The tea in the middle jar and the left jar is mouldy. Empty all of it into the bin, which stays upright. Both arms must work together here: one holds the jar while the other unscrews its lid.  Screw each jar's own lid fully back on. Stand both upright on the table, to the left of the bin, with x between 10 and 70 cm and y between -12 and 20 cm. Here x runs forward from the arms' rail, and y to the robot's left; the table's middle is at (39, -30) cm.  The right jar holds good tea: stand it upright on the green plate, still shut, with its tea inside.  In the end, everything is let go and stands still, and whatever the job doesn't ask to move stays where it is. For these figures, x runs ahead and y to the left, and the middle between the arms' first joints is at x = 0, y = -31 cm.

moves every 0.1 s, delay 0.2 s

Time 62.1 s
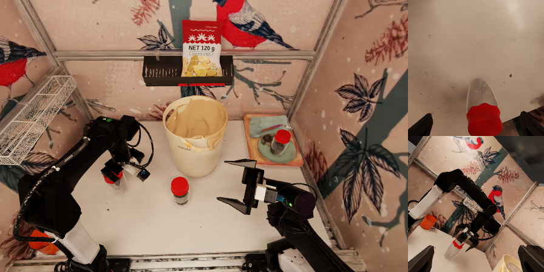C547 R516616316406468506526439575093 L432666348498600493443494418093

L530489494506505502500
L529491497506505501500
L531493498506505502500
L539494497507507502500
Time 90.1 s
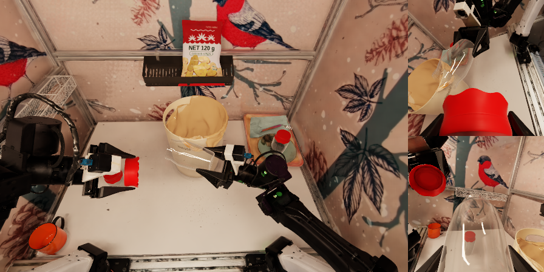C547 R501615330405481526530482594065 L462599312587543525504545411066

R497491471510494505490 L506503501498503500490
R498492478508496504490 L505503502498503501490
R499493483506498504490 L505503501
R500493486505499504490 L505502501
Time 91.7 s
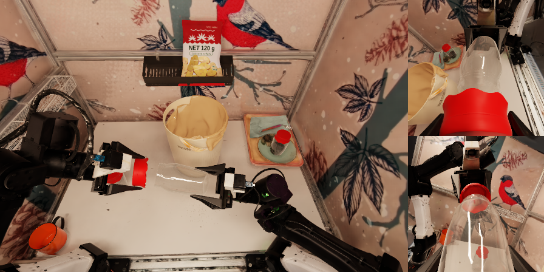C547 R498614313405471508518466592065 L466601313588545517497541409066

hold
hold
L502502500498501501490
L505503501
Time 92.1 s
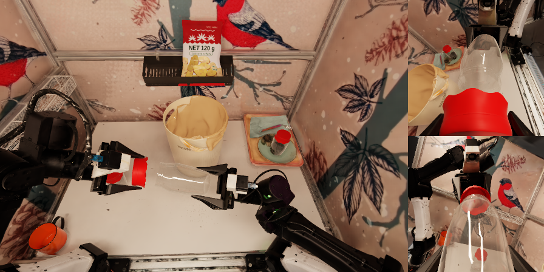C547 R498613312405469508519466592065 L466601312588544517497542409066

L506504501498502501490
L507505503497503501490
L507505504497502502490
L508504503498503501490
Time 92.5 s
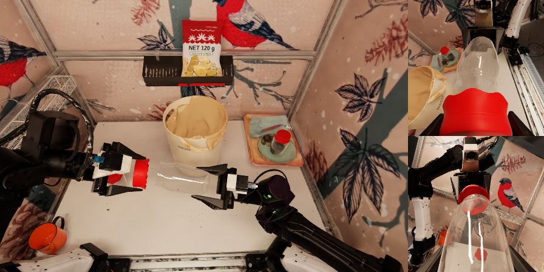C547 R498613313405469508519466592065 L467601312588545515494541409066

L505503500
L502502501
hold
hold
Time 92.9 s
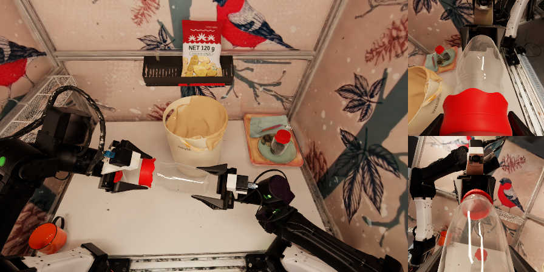C547 R498613313405469508519466592065 L469603313588547510491537408066

L503500499500501500490
L506500498499503501490
L508501499499503501490
L509502501499503501490
L508504502498503501490
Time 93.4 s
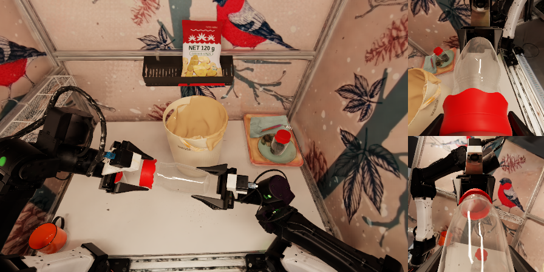C547 R498613312405469508519466592065 L470602313588547508489537408066

L508503502499503501490
L509503503499503501490
L509502501499503501490
L506500502
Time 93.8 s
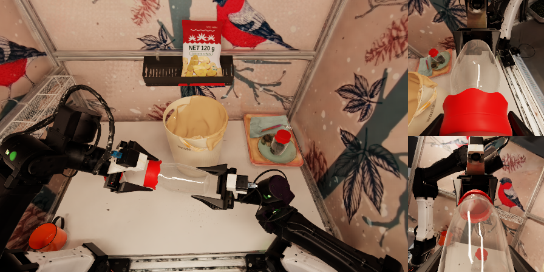C547 R498613313405470508519466592065 L473604313588548504485535407066

L503499502
L501500502
hold
hold
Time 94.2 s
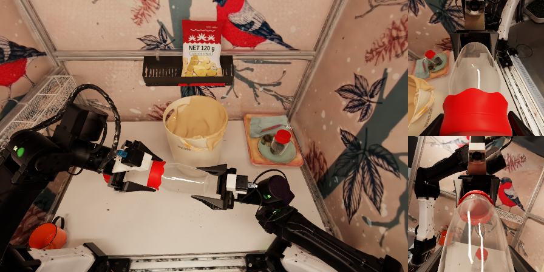C547 R498613312405470508519466592065 L475604313587548501483534408066

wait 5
L503501501
L506502501501498500490
L508502501501497500490
L509503501501496499490
L507503502500495499490
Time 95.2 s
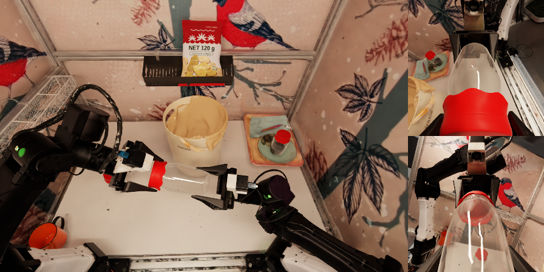C547 R498613312405469508519466592065 L476604312587549501482535408066

L506502502500495499490
L505502502500497500490
L504502502
R499500502494498500490 L504502503507501499490
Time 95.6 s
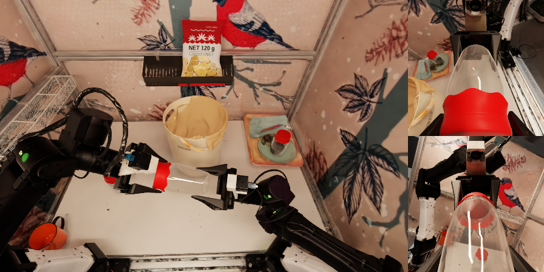C547 R498613312405469508519466592065 L478605312587549504484536408066

R499500502487497500490 L504502503515504498490
R500499501482495501490 L504502504522506498490
R501498501479494502490 L505501505526508498490
R500498502477494502490 L505500505528509498490
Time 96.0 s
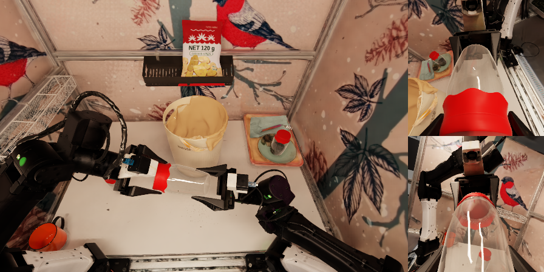C547 R498613312405470507516471594065 L478605311587548506483542411066

R500497502476494502490 L505499506529509498490
R501497501476494502490 L505499506530509498490
R501497502476494502490 L505499505530509498490
R500497502476494502490 L505499505530509498490
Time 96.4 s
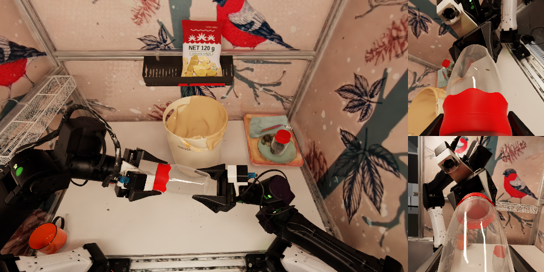C547 R498613312404471507510492599065 L478606311589545511477563426066

R500498502476494502490 L504499505530509498490
R500497502482496502490 L504500504529509498490
R500497502489498502490 L504500504527509498490
R500497501494499501490 L504499504525508499490
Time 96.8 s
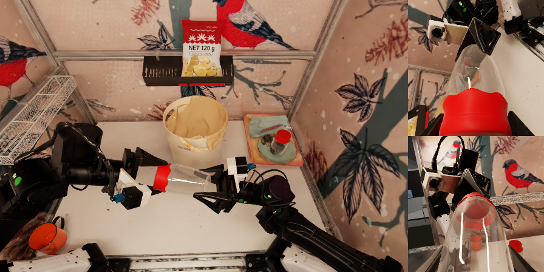C547 R498613312404473508504514599065 L478606311590541515472581448066

R500497501 L504499503523507499490
R500497501 L504499502521507499490
R500497501 L504500502519506499490
R500497500 L504500502518506499490
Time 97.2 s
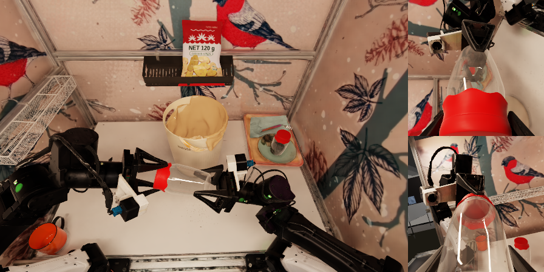C547 R498613312404473508503521598065 L478606312591537517469590471066

R500497500 L504500502520507499490
R500500500500500500490 L500500500500500500490
R500500500500500500490 L500500500500500500490
hold
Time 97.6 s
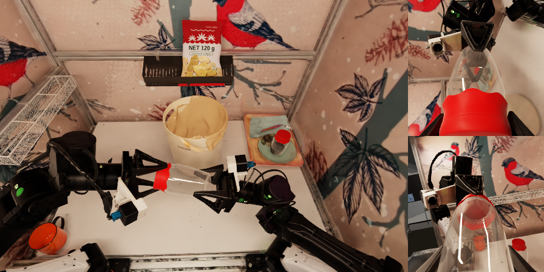C547 R498613312404472508504517599065 L478606312592534518470593478066

L499498499
L499498499
R500500500501500500517 L499498499
R500500500501500500517
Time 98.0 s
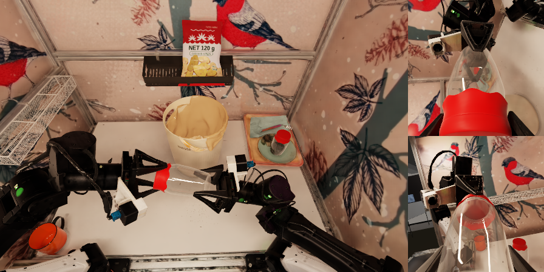C547 R498613312404473508503518598065 L478606312592535518470592477066

R500500500501500500516
hold
R500500499503501500500
R500500499503500500500
